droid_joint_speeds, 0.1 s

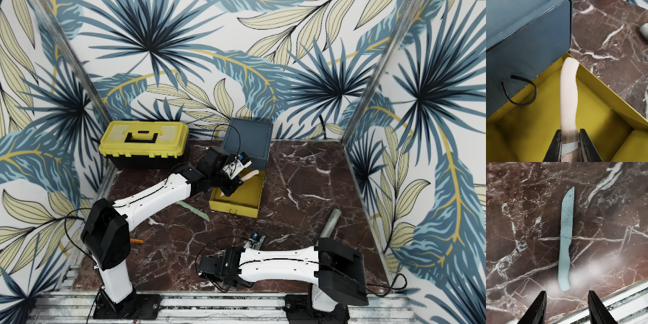R joints 80 92 59 -64 25 106, 113 -81 88, 37 -18 -91, -43 -91 0, 40. L joints -40 107 88 -27 9 11, 378 -50 184, 41 -57 -71, -82 -57 -1, 18. Camera -102 -60 920, 61 0 -79, 0 -100 1

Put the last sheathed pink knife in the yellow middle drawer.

[-0.25, 0.07, -0.24, 0.43, 0.03, -0.21, 0.58, -0.04, 0.27, 0.16, -0.22, -0.11, 0.00, 1.00]
